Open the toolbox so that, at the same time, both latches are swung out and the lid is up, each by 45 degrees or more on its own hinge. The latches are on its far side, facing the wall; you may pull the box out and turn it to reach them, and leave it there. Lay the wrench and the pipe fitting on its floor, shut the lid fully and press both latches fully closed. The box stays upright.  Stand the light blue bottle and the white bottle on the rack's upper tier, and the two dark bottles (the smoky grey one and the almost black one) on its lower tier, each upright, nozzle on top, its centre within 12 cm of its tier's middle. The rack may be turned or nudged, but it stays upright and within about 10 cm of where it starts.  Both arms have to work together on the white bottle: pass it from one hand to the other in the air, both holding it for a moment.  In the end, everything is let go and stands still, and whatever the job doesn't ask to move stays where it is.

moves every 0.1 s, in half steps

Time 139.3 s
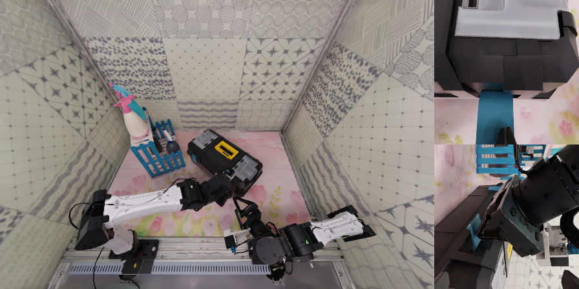C550 R523642293443524579486403519093 L515660314548575546573496431000

L480552512531490483500
L489538514538492473500
L499538524542492471500
L507536530543492470500
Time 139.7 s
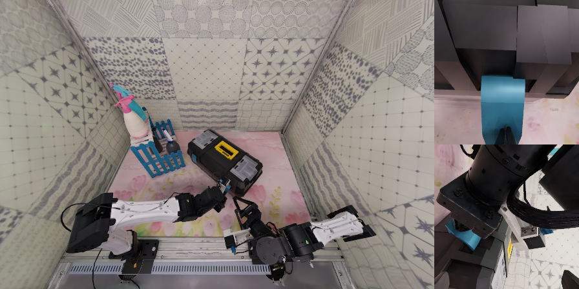C550 R523642293443524579486403519093 L514670315555561557573497432000

L520522539543492467500
L527518546545492466500
L529510548539494471500
L527500546534494474500
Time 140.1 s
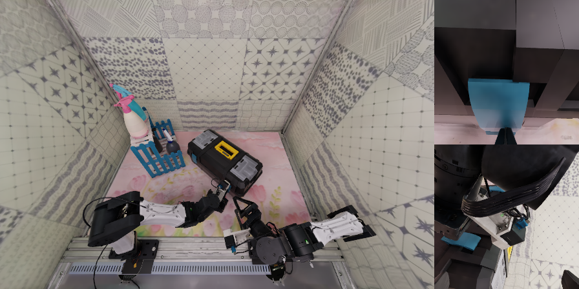C550 R523642293443524579486403519093 L519676319562542566573499432000

L522484541525494480500
L513476541520494483500
L503476534514492489500
L499478530511492491500
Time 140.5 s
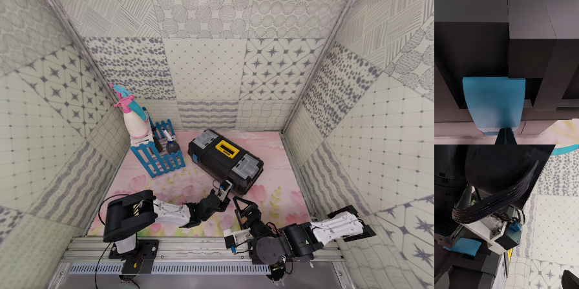C550 R523642293443524579486403519093 L522677321565535567572499431000

L496480527508492494500
L495480526508492494500
L486480517508492494500
L480482509507492493500
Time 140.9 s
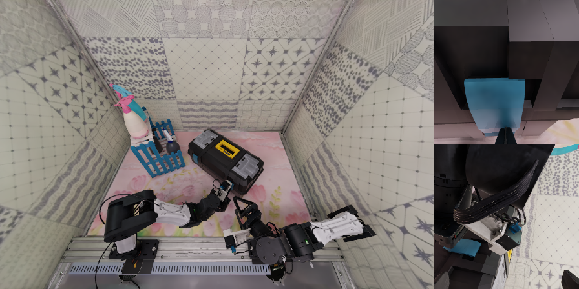C550 R523642293443524579486403519093 L522676321566533568572499431000

L459482485506492494500
L437488461503492497500
L417466453501494501540
L416434452501496499540
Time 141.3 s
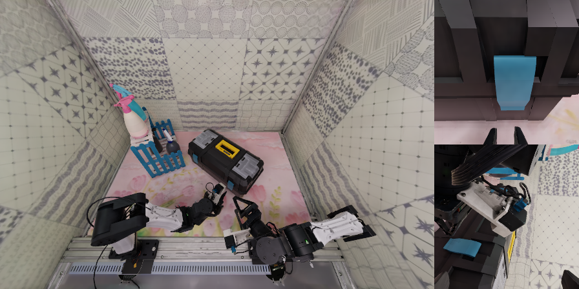C550 R523642293443524579486403519093 L514672317565530570573499432027

L413410463501496499540
L408416469499498504540
L403436467495498514540
L402456466493500521528
